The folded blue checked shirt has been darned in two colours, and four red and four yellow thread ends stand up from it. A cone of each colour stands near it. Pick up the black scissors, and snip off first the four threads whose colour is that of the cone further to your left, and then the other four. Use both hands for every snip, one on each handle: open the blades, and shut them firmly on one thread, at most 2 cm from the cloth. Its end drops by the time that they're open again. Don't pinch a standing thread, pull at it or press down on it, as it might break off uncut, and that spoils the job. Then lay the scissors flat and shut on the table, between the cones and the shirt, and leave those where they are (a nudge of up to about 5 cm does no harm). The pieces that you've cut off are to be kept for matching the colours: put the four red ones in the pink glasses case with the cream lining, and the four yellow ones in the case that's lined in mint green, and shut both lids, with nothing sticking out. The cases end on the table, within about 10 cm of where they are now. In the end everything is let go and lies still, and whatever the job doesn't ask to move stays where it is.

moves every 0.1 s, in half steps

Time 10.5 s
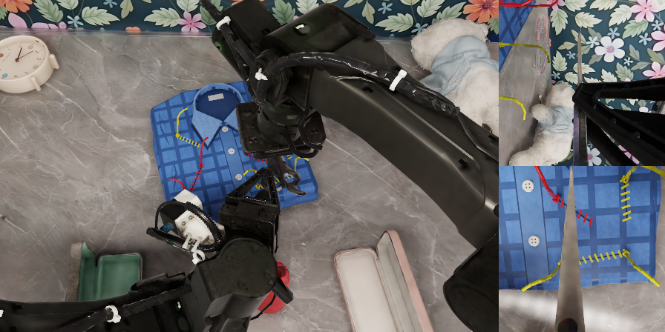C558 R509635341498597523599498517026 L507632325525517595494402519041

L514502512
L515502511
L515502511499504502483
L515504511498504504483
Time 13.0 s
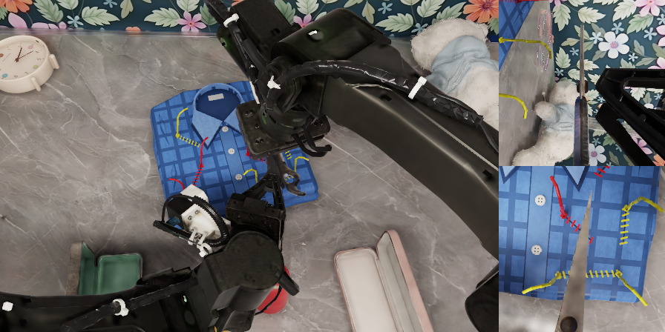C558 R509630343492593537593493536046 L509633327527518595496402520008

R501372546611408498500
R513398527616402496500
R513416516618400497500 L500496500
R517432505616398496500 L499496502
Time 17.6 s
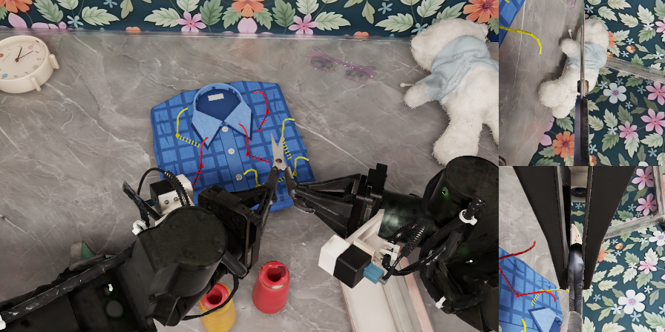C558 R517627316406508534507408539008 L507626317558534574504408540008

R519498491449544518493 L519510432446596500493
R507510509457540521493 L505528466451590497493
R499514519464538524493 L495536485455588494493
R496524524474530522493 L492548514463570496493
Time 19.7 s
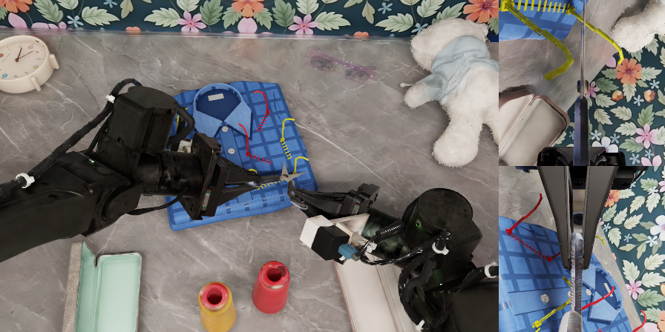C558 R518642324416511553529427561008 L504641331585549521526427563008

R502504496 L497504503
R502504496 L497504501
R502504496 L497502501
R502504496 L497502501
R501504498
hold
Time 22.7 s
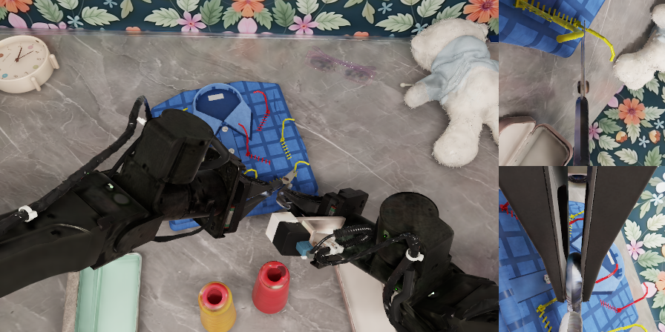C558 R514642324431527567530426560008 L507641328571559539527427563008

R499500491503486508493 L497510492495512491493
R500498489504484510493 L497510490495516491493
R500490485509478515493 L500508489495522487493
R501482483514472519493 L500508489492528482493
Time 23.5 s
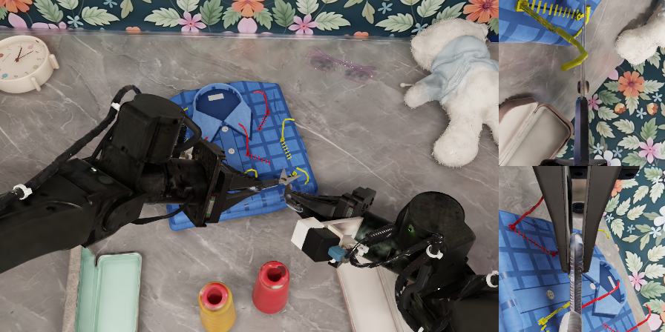C558 R517642323419515556529427562008 L504642329581553525527428564008

R493492460491492501493 L481480466493508495493
R490482451488490497493 L474464457492504494493
R476446447499482502493 L466446447496496494493
R464418444508476507493 L463436444500488494493
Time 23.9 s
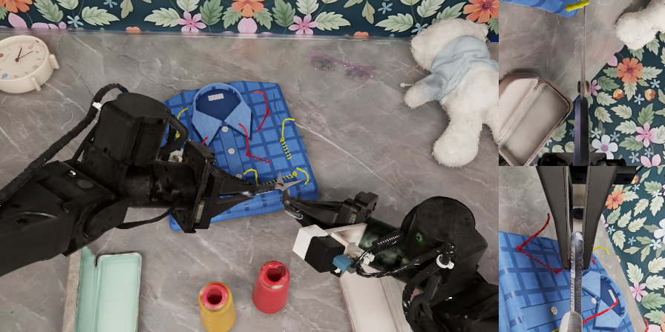C558 R515636317416513553528428563008 L501635323583551524525428565008

R457446452507470505493 L452454454502478494493
R455472462506466502493 L448472468504470495493
R459496479507468503493 L458500481505476493493
R463508491511474505493 L470516490507480492493
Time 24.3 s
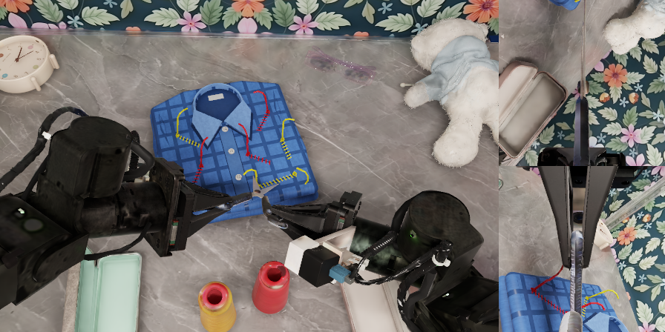C558 R508632313409511540520427566008 L493632317580550534517428567008

R477522508509482504493 L485528509509488493493
R492526520509488504493 L495530524509494493493
R502524527507494503493 L502524531509498495493
R508526529506498500493 L508526533507502494493
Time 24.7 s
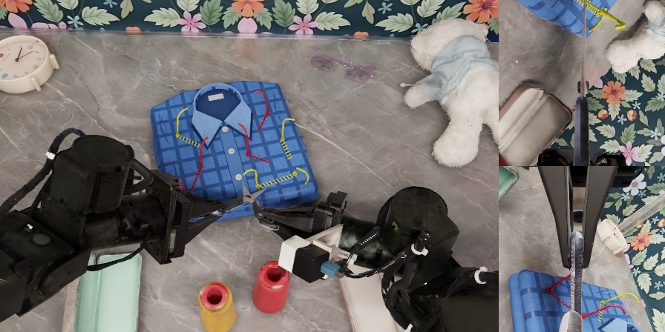C558 R507640315407512535517428567008 L491639319577551538514429569008

R508518523504498500493 L505518524506502496493
R506512518504500500493 L503512519506502496493
R504504510 L500502511506502496493
R503500508 L501500509506502496493
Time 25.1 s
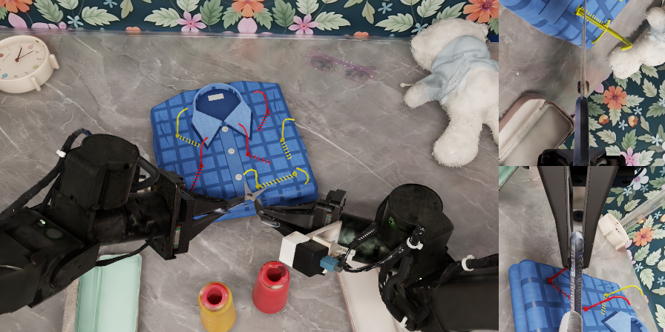C558 R507642317407512535517428568008 L492642321577551538514429569008

R504498506 L500498506506502496493
R504498506 L500498506506502496493
R504498506 L500498506506502496493
R504498506 L500498506506502496493
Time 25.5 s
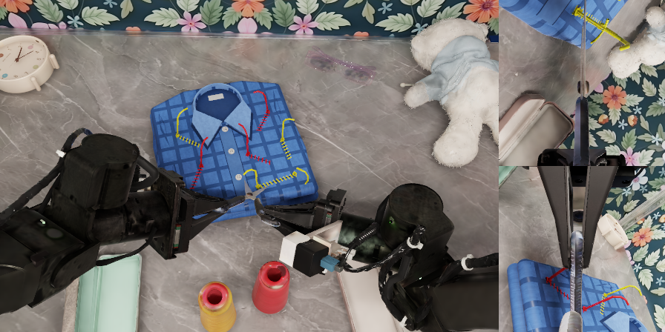C558 R507642318407512535516428567008 L492642321577551538514428568008

R502498505 L500498504504502495493
hold
hold
hold
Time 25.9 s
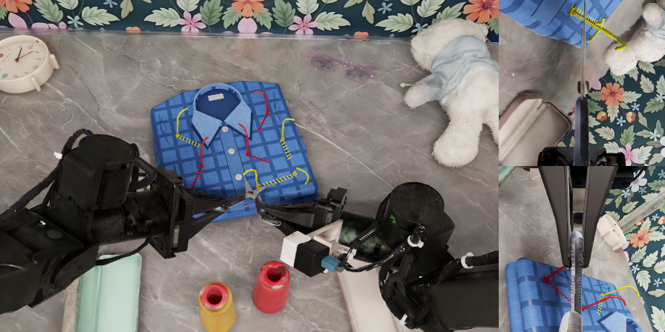C558 R507642318407511535516427566008 L492642322578549538513427567008

hold
hold
hold
R501512503491514485493 L498494504502484512493
R500526504485530472493 L500490506504466521493
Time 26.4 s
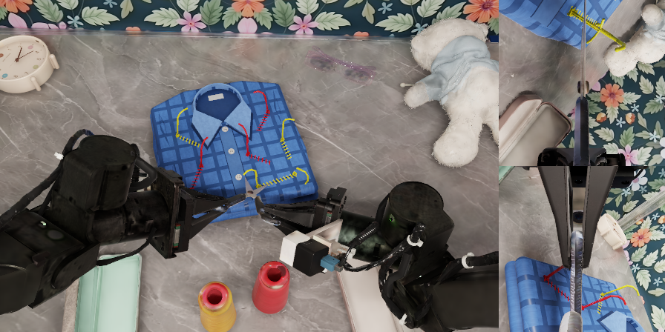C558 R507642318407512535516426566008 L492642322578549538513427567008

R495516502487536469493 L506484500505462526493
R493506501491536470493 L507476499508462527493
R492502503490530477493 L507480499506470522493
R490498503492524482493 L507484499505474519493
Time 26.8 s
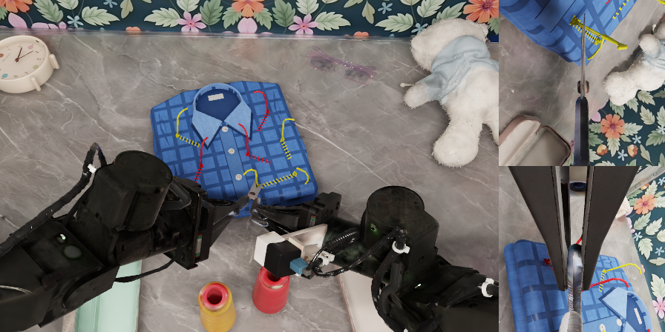C558 R504642318416525548515426566008 L496641320565557551512427567008

R488490497496516488493 L510484496503484514493
R485484494498510495493 L516484493503490510493
R490484494499506497493 L513484495501494507493
R491484496 L509484499504494506493
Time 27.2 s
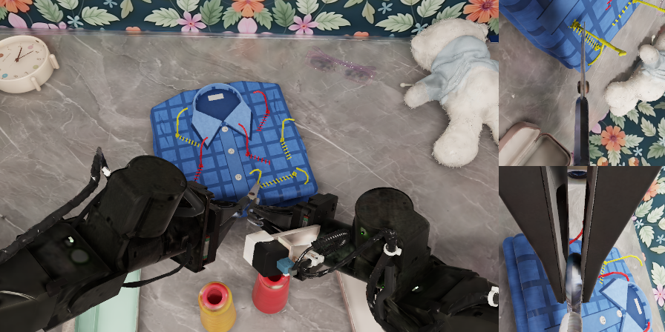C558 R503641317420529552516426566008 L496641320560559553512427568008

R491486496 L508484501502494505493
R489484495 L508486501503496503493
R493492495501496503493 L504482502504500500493
R500500496502492505493 L498480504506504496493
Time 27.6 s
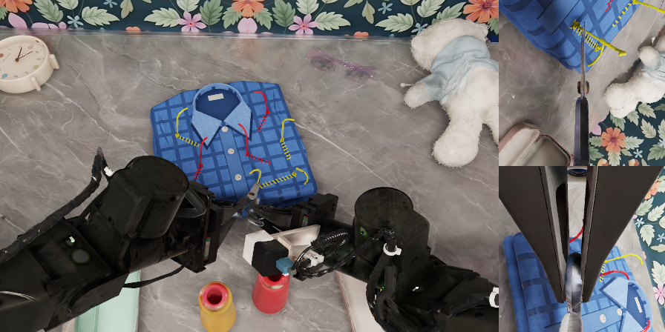C558 R504641317420530552516426566008 L496641320560560553512427568008

R500500496501490507493 L497480503505508493493
R500498494503488510493 L500480500504512491493
R501496487503488510493 L502480496505516489493
R502496486504486510493 L503480493505518487493
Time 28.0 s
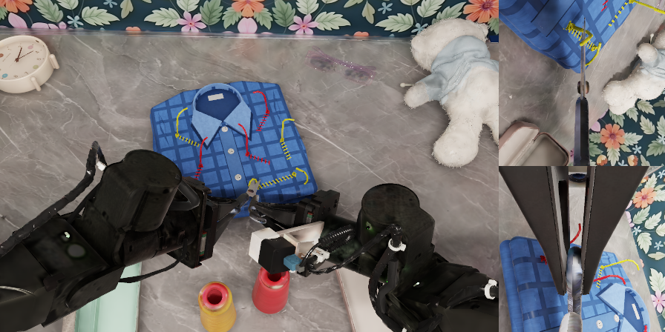C558 R504641318417526549516426565008 L496641321562559552513427567008

R501490481505480515493 L505484489502524484493
R501486477507472520493 L505486489502528479493
R509500484502476520493 L493496495499526480493
R516516492498480516493 L484508502496522483493
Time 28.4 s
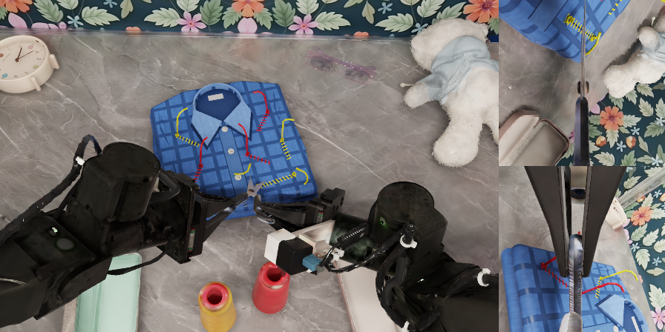C558 R506641318411519542516426566008 L494641321570554546513427567008

R508508481495486511493 L487500488496518488493
R500498468493490506493 L493490475495514491493
R494484456493492501493 L489468463495510496493
R490470451492492499493 L484450455497508497493
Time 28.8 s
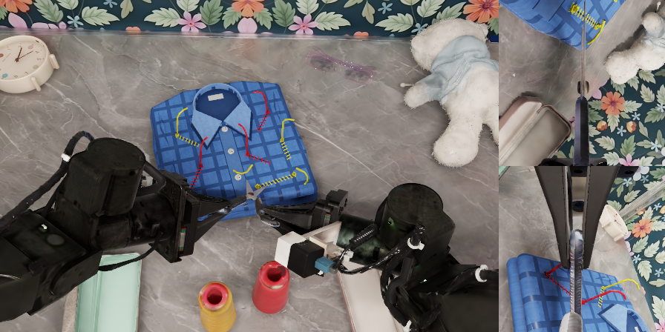C558 R507641317409516539516427567008 L493640320574552541513428568008

R477448462496490500493 L468432461499506497493
R466436473497488501493 L458426470501504498493
R449438507500486500493 L444434499503502499493
R440442530504484500493 L439444518504500500493
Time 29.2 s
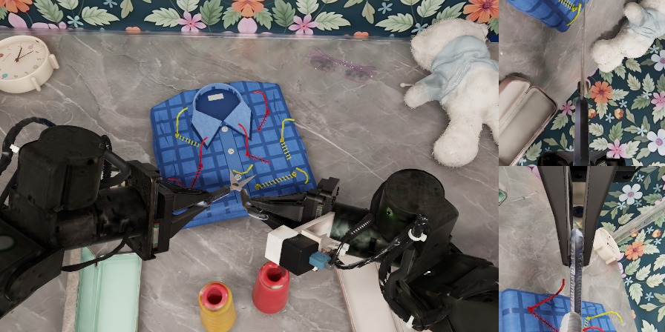C558 R502630314407513534514426565008 L487629318576550543511426567008

R428456548504482500493 L431458537507498499493
R418468553506482500493 L423468544509496499493
R413484553506480500493 L420482552511492500493
R413496553508482501493 L420490558513490499493
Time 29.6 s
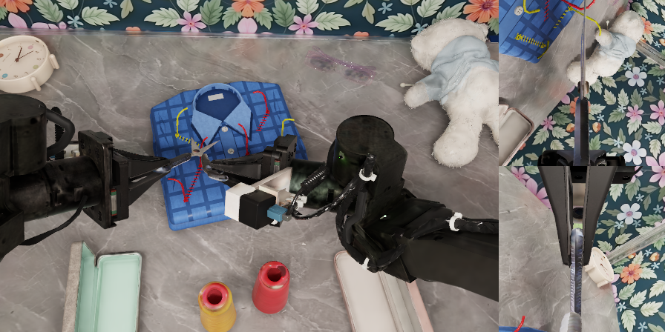C558 R488625326404512526507423563008 L472624328572547551504423564008

R426518548509482504493 L433510559516488498493
R438532541511482505493 L443520559520488498493
R460552533509486504493 L463540548519492497493
R475562529506488502493 L476550542515494495493
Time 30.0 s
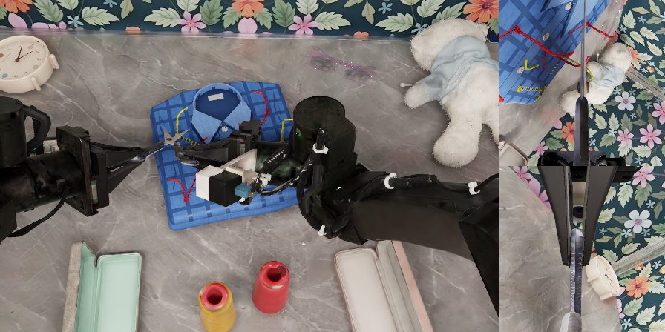C558 R479633335403511520504421562008 L463633335568546557500422563008

R489556528504492502493 L490546539512496496493
R496546531504492502493 L494536541510498497493
R499530530504494502493 L497524538510500497493
R497524529502496501493 L497520533507500499493
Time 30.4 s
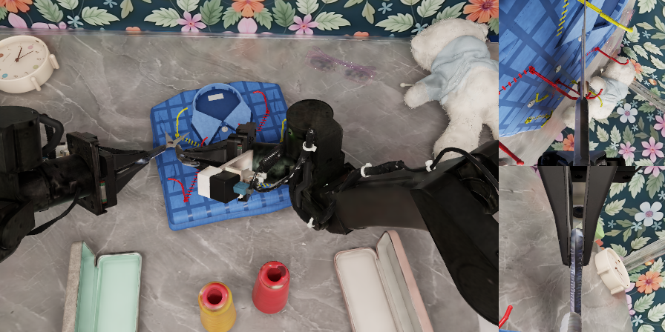C558 R478642341402511518502421562008 L463642341567546558499422563008

R498516521 L496514524505500498493
R498510514 L495510517503500499493
R499502508 L496500509
R498496504 L497496507
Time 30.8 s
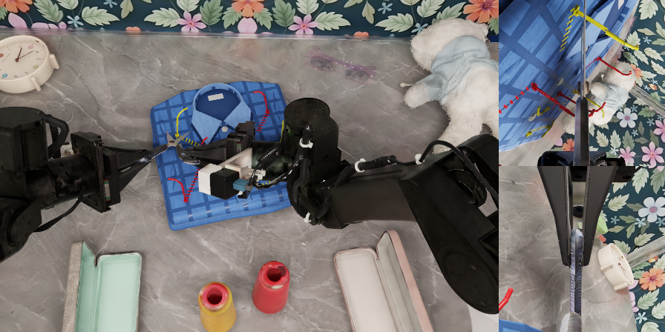C558 R478645343402512518502422562008 L462644343567546559498422563008

R499494502 L498494506
R499494502 L498494506
R499494502 L498494506
R499494502 L496494505
R499494502 L498494504
R500496500 L498494504
